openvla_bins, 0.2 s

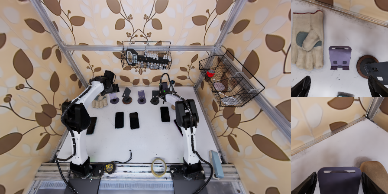R 228 -47 964, 49 -19 85, 82 43 -38, 74. L -285 -45 871, -17 17 97, 95 -24 21, 92. Camera 801, 0 -64 -77

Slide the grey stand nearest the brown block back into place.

127 129 126 127 129 128 207 128 128 128 128 128 128 255
